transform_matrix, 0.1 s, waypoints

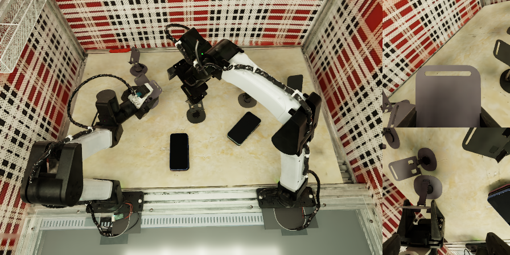R 323 59 234, 26 46 -85, -64 -57 -51, 90. L 362 178 161, 75 -61 -23, -65 -63 -43, 58. Camera -143 24 829, 47 0 -88, -2 -100 -2
right matrix: 0.721 -0.644 0.257 0.323 -0.676 -0.572 0.464 0.059 -0.152 -0.509 -0.847 0.234; gripper: 0.090
left matrix: -0.119 -0.646 0.754 0.362 -0.477 -0.629 -0.614 0.178 0.871 -0.433 -0.233 0.161; gripper: 0.058

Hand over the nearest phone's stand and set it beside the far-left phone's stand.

right matrix: 0.808 -0.383 0.448 0.307 -0.547 -0.770 0.328 0.010 0.219 -0.510 -0.832 0.214
left matrix: 0.076 -0.632 0.771 0.389 -0.345 -0.742 -0.575 0.272 0.936 -0.222 -0.274 0.150; gripper: 0.017
